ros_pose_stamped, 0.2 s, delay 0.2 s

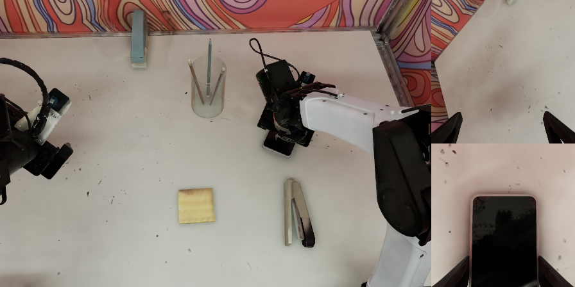R 414 -207 20, 38 -23 -90, -47 -88 2, 73. L 340 304 130, 70 -1 -71, -47 -76 -45, 91. Camera 0 5 723, 47 -5 -88, -3 -100 4
right_pose: {position: {x: 0.4139, y: -0.2072, z: 0.0200}, orientation: {x: 0.946, y: -0.234, z: 0.216, w: 0.066}}
right_gripper: {position: 0.0731}
left_pose: {position: {x: 0.3404, y: 0.3044, z: 0.1300}, orientation: {x: -0.868, y: 0.322, z: -0.357, w: 0.124}}
left_gripper: {position: 0.0914}

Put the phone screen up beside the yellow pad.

right_pose: {position: {x: 0.3188, y: -0.1323, z: 0.0832}, orientation: {x: 0.949, y: -0.198, z: 0.241, w: 0.046}}
right_gripper: {position: 0.0320}
left_pose: {position: {x: 0.3403, y: 0.3041, z: 0.1302}, orientation: {x: -0.868, y: 0.322, z: -0.357, w: 0.124}}
left_gripper: {position: 0.0920}
